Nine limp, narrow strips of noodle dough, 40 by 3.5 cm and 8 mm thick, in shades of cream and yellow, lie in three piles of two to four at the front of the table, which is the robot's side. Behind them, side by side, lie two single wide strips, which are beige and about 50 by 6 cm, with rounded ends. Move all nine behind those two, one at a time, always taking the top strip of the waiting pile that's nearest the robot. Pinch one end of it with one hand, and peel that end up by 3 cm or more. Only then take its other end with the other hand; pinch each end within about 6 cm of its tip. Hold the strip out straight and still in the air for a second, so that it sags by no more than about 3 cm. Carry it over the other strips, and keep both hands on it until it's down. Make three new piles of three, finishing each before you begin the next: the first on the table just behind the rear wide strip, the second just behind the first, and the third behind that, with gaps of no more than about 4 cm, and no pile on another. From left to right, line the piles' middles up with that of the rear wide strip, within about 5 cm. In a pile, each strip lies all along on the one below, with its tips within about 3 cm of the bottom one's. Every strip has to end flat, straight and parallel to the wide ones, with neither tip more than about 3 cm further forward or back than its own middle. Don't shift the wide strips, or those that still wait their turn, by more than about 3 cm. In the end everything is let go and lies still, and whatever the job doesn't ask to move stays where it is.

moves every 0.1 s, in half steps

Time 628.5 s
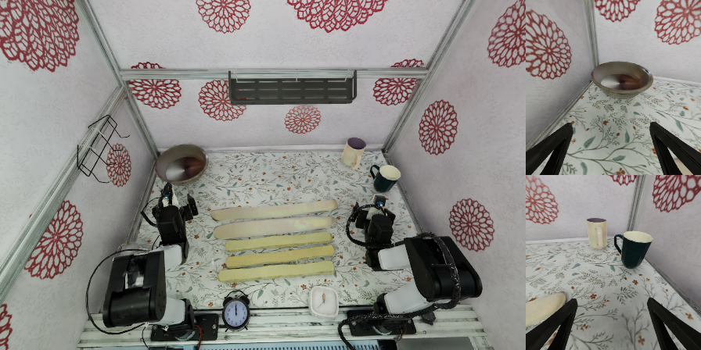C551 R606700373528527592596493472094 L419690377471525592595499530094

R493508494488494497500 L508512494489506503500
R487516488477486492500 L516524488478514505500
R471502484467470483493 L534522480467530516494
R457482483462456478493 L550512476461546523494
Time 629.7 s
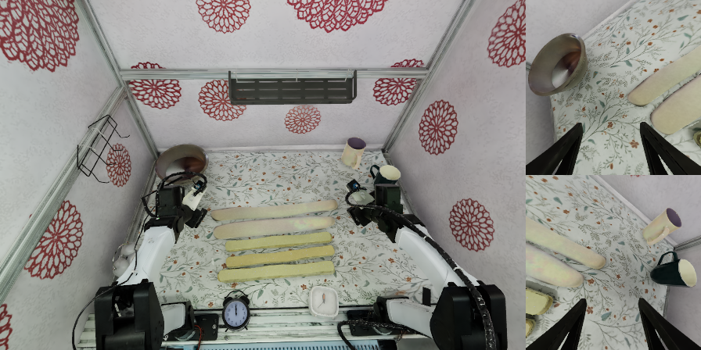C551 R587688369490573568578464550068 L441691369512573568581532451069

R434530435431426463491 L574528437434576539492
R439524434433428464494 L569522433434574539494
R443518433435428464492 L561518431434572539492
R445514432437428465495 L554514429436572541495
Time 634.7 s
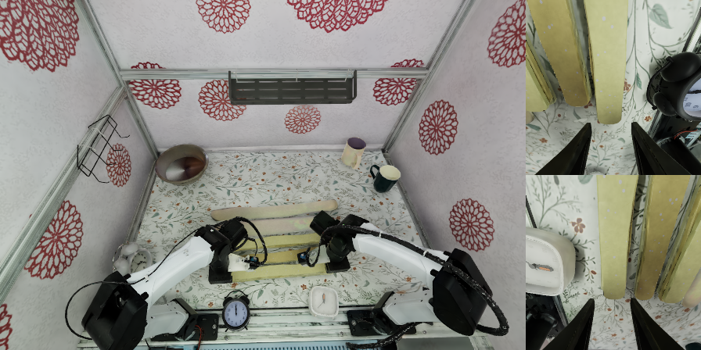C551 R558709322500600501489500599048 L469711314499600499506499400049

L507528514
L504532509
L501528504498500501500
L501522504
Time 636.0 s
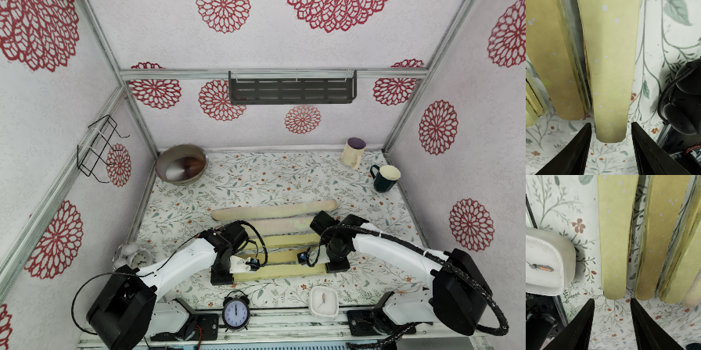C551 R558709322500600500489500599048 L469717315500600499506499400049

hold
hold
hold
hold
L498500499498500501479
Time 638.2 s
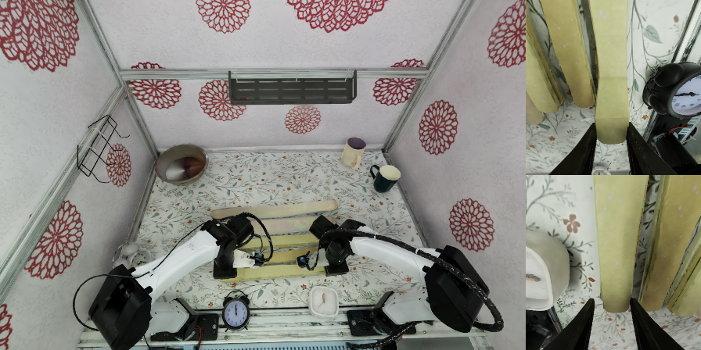C551 R558714321501600500489500599048 L472706315498600497505498400035

R498508506 L502492501
R498508508 L502494501
R498508508 L502496501
R498506506 L501496502
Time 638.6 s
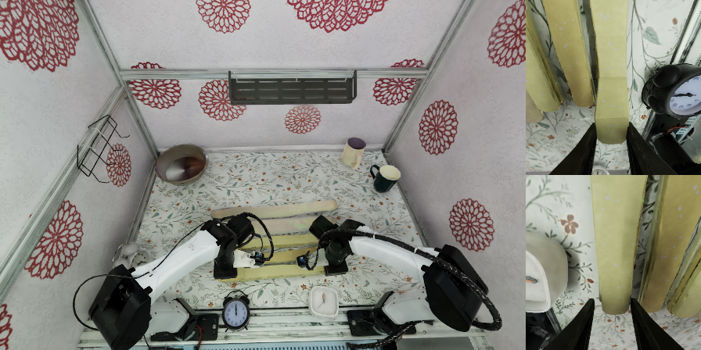C551 R558715322500600500489500599048 L473706315498600497507497400035

R499504504 L501496502
L501496502
hold
hold
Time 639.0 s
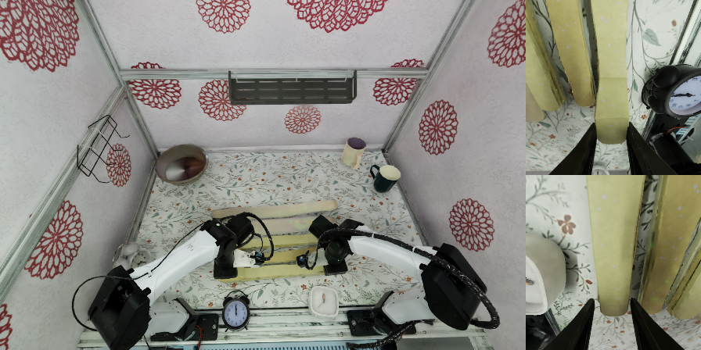C551 R558715322500600500489500599048 L473706315499600498507498400035

hold
hold
R500500500498500499479
R500500500498500499479
R500500500500500500489
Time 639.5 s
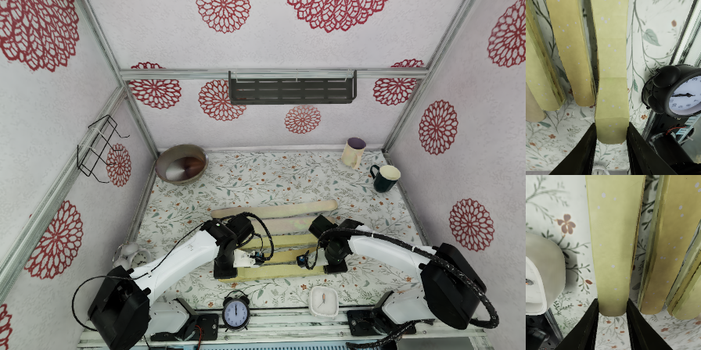C551 R558716322501600500489500599035 L473706315499600498507498400035

R500498500500500500492
R500498500500500500492
R500498500500500500492
R508484492497502497490 L492498500
R514470485493502494490 L486498496
R516444488493504494490 L476494496
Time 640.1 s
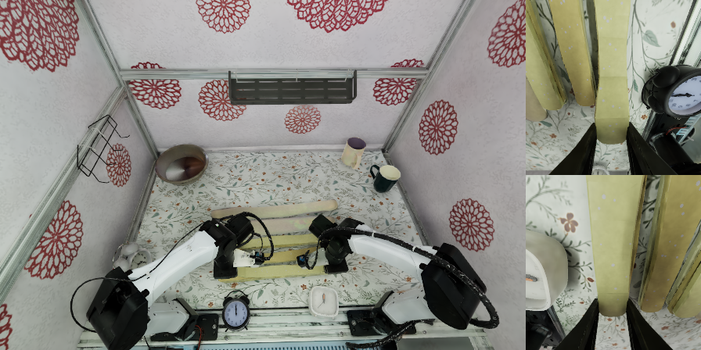C551 R558714322502600498489502599035 L473705316500600499507499400035

R513424491497506495490 L469494494498500501490
R509428498502506501490 L467500493
R506440500504506501490 L471504490495502505490
R512464495502506499490 L478506488493502504490
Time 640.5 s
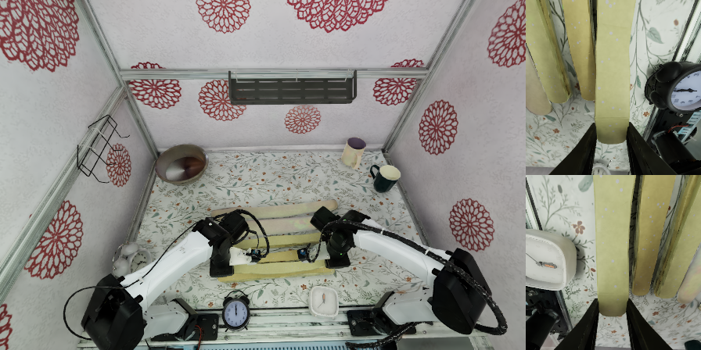C551 R557705323500600500490500600035 L471703317501600501508501400035

R512480495 L481508487493502504490
R512486495 L483508487492502506490
R512486495 L483508487492502506490
R511486497 L485508488494502507490
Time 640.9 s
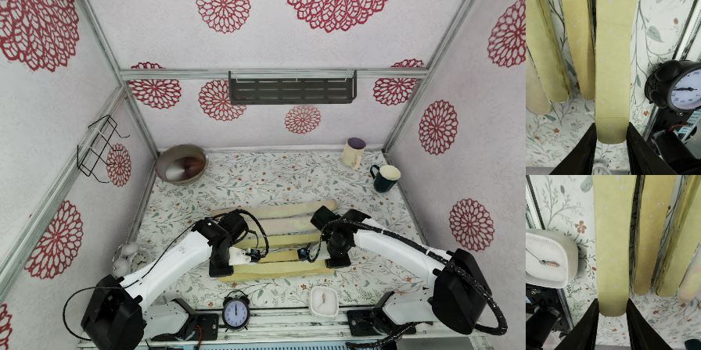C551 R557705323500600499490501600035 L470703317501600501508501400035

R511486497 L485508488495502505490
R509488498 L485508488495502505490
R506492500 L487508488495502505490
R506496502 L490508491495500505490
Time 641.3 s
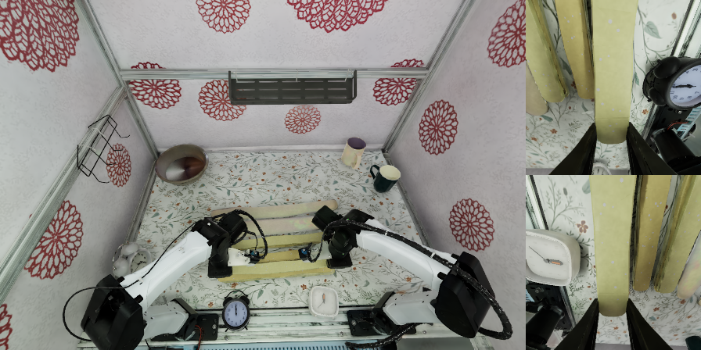C551 R558703322499600500492500600035 L470704316501600499507499400035

R506500500 L493504494
R506500500 L495504497
R504500499 L495504497
R504500499 L495504497
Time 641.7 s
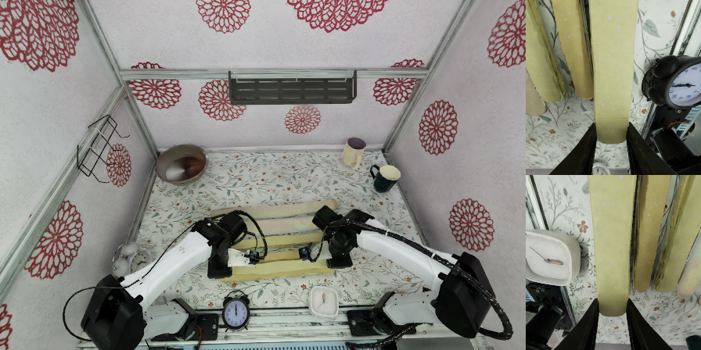C551 R558703322499600500492500600035 L469704315500600498507498400035

R504500501 L495502497
R504500501 L496502499
R504500501 L496502499
R504502501
R504502499
R504502499
R504502499
R504502499
R504502499
R504502499
R504502499
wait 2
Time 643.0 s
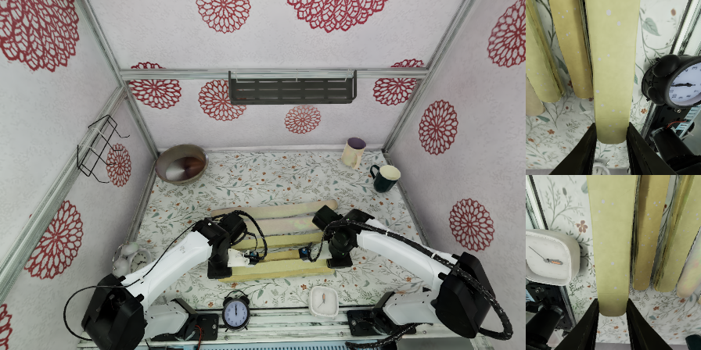C551 R558703322500600500493500600035 L469704315500600498507498400035

R502502515 L500500516502500501490
R500502531502500501490 L502500533504500499490
R501502568 L502498571507500498490
R501504599504498499490 L502494602509502498490
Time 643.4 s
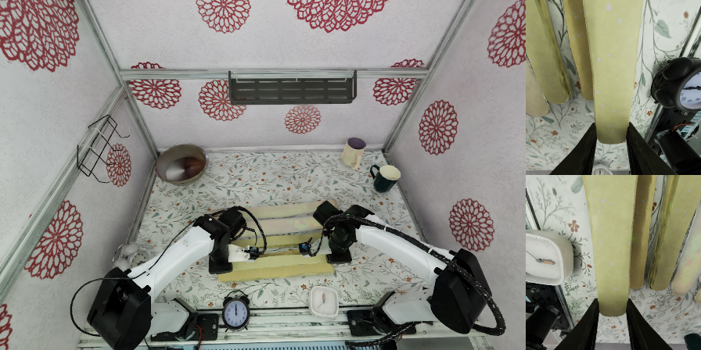C551 R558702328499600500495500600035 L469705321500600498509498400035

R500506632506496500490 L500494632510504501490
R503506648507494498490 L500494651512508503490
R504506660509492498490 L497494661512510503490
R505506664509492498490 L496494666514510504490
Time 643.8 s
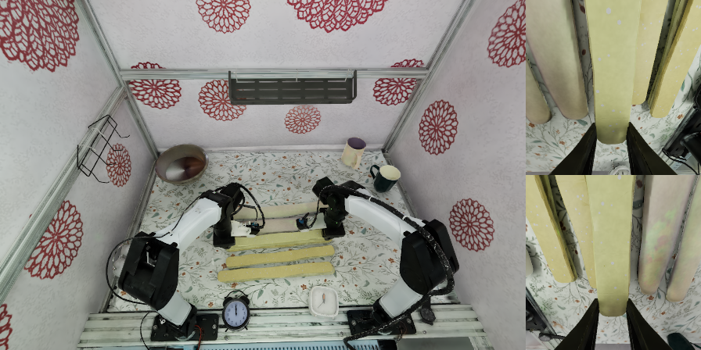C551 R558703350499600501497499600035 L469706343500600498510498401035

R507506661509492496490 L493492668514508504490
R508506659507492496490 L494492666514508504490
R509508655505492497490 L493492661512508503490
R510510651505494497490 L490494657509508504490
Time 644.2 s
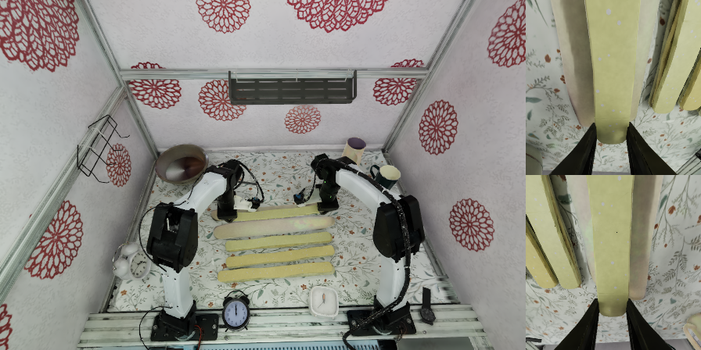C551 R559703376500600504495496600035 L470706369500600501509501400035

R509518649504494499490 L492498655510506503490
R507524649506496500490 L492504655512506503490
R505554617502496501490 L493534620508504502490
R503582583 L494562585502504501490
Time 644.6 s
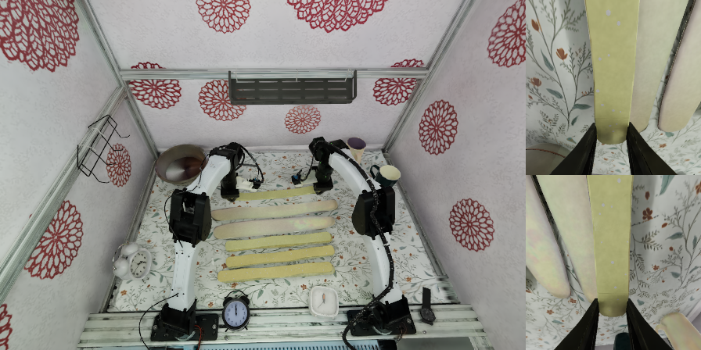C551 R559706398501600508495492600035 L470710391499600504508505400035

R502594538491496502490 L496574540496504499490
R500590525491496502490 L497570526496502499490
R500566523495496503490 L496546522501502498490
R500548525 L496532524503500497490
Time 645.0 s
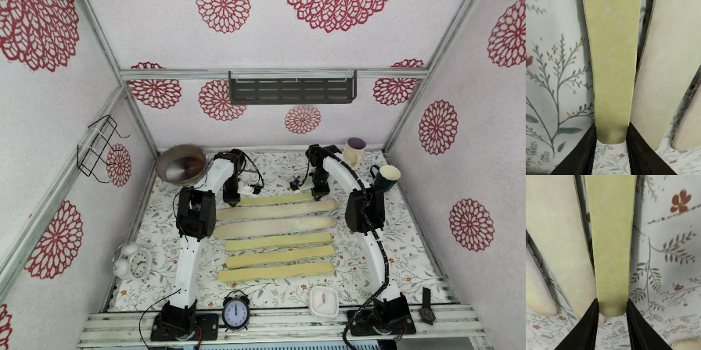C551 R559718398503600500493500600035 L470720391498600497506497400035

R500530525502500507490 L495520526505500497490
R500524523504500507490 L495514526507500496490
R500524523504500507490 L495512526507500496490
R500524523504500507490 L495512526507500496490
R500524523504500507490 L495512526507500496490
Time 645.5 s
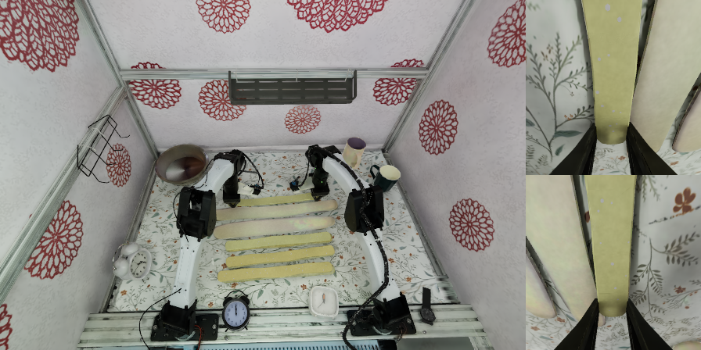C551 R559718399503600500493500600035 L470721391498600496506497400035

R500524523504500507490 L495512526507500496490
R498522522505500505490 L495512526509500498490
R499516518 L495510526508500500490
R498506514 L496510524508500500490
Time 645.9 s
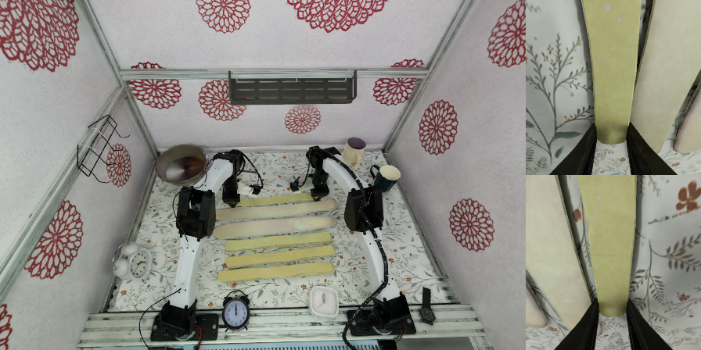C551 R559722400500600500493500600035 L470722392500600497506497400035

R499498512 L496510522506498502490
R498496508 L498504514
R500498500
L500498494
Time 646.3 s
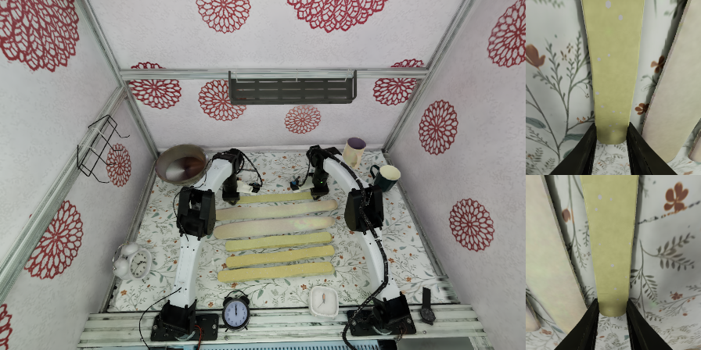C551 R559722402499600502493498600035 L469723395501600500506500400035

R501498496 L500498494
R501498496 L500498494
R501498496 L500498494
R501498496 L500498494
L500498494
L500498494
L500498494
L500498494
R501498496498500499514 L500500494499500502514
R501498496498500499511 L500500494499500502511
R499498496498500499507 L502498494498500499507
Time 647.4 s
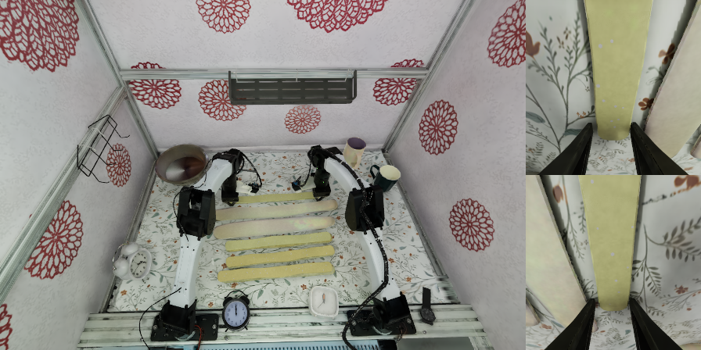C551 R563722402504600502494498600046 L467723395496600501507501400046

R482498497498498506500 L515500491498502493500
R469498498500496508500 L518500494499502489500
R471500499500496508500 L520500495499502489500
R477486494500498508500 L519480492500502492500
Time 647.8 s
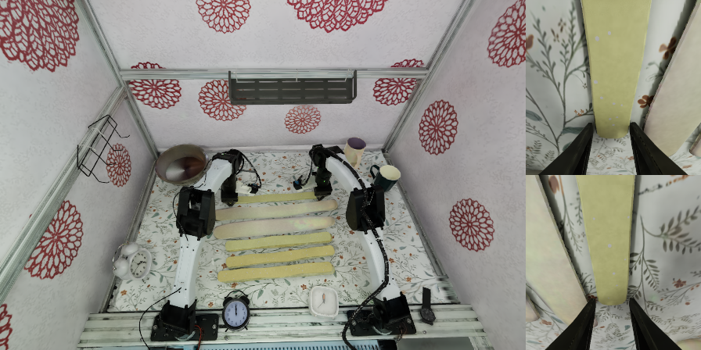C551 R563721402504600502495498600045 L466723395495600501507501400045

R480468491502498507500 L515462489502502492500
R482416497513498507500 L516410494512502493500
R484366506525498507500 L518360501523502492500
R483350462529498508500 L522346464529502491500
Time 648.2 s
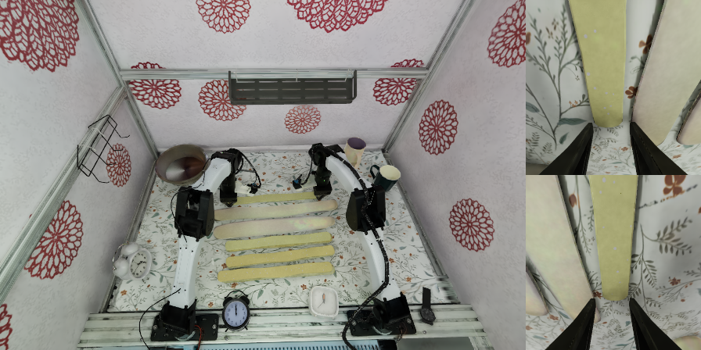C551 R562715401502600504494496600045 L466717392495600500507500400045

R480354418531498508500 L522350425532502490500
R483398359517496506500 L522394369521502491500
R480444348511498505500 L527434358515502491500
R485482343503500503500 L526468352508500492500
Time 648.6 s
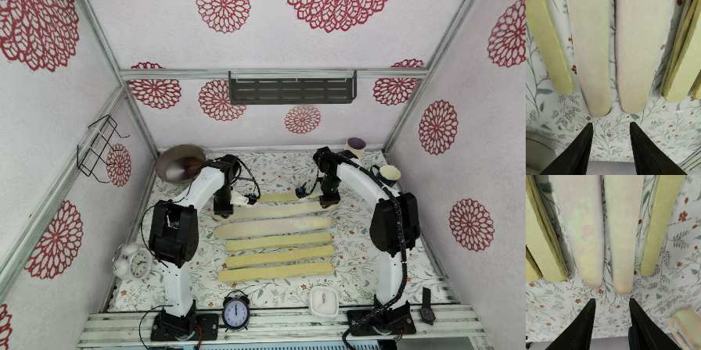C551 R561701376501600506491494599045 L465704366495600501506501400045

R489498338498500501500 L524480351506500493500
R491494336499502502500 L524478351504498491500
R490486334501502504500 L524474351507498489500
R486486339502504507504 L527474356507496487505
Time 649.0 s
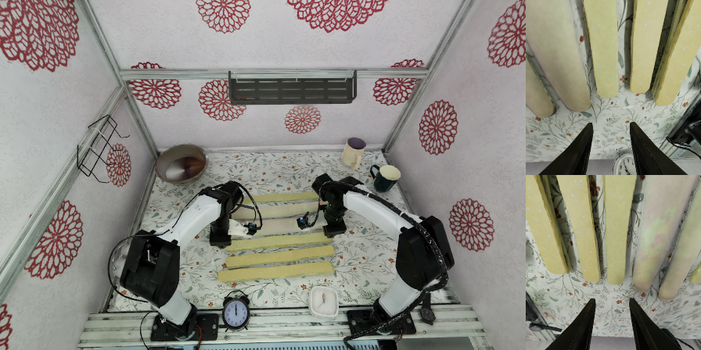C551 R560701346503600501488499599046 L466704337493600497504497400046

R483492343502504509500 L530480355508496486505
R483522376502506509500 L531508388508494486500
R486552405502508509500 L530536417506494485500
R493560447500510506500 L522546456503492488500
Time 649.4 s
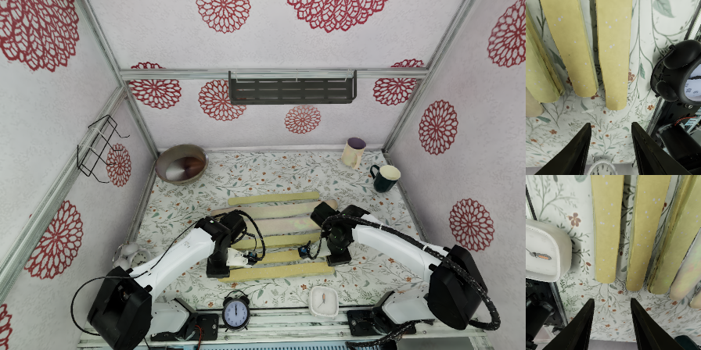C551 R559706324503600499486501599049 L466708315494600495504496400049

R499554473499510504500 L520540487503492488500
R493526496504508507500 L526514511510494486500
R489512503504504507500 L530498520512498487500
R489504501504502507500 L530490520512498487500
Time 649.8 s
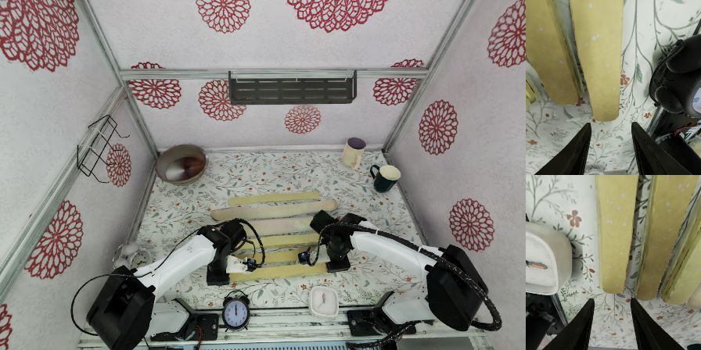C551 R559710323503600499489502599049 L466713313494600494507495400049

R492504500503502505500 L528488518509500488500
R494504498 L527488515509500488500
R495502497 L525488515507502487500
R497502497 L521488514507502489500
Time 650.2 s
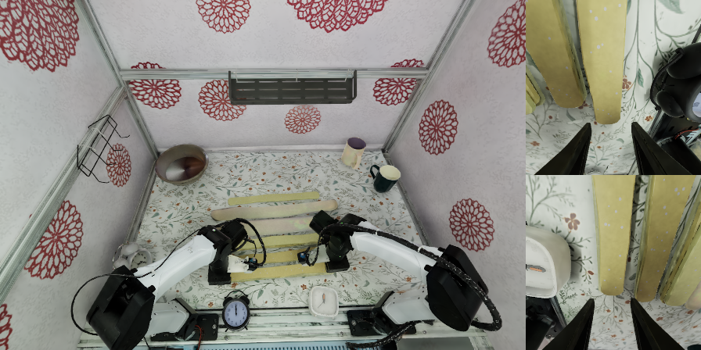C551 R558711323502600499490501599049 L467713314496600496507496400049

L517488513506502491500
L513488512506502493500
L510490509505500495500
L505494505
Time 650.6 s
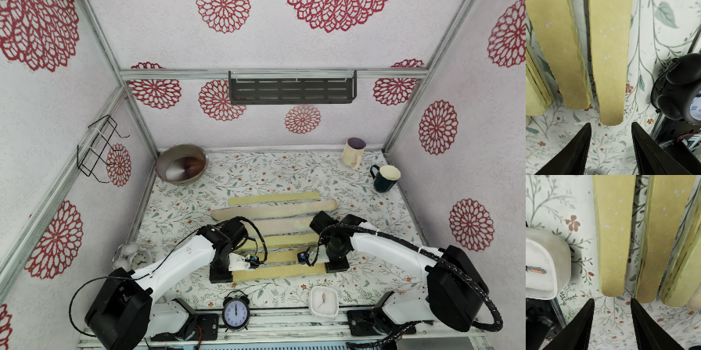C551 R558711323501600500490500599049 L469712315499600498507498400049

hold
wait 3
L497512503
L497524505502496499500
L495532505
